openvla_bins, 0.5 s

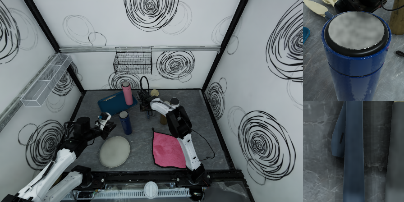R -27 57 1015, -5 19 98, 99 -8 7, 84. L -231 143 769, 62 -22 75, 72 53 -44, 24. Camera 881, 0 -65 -76

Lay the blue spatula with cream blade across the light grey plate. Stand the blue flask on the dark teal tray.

128 130 145 130 127 129 100 137 124 141 129 127 127 245
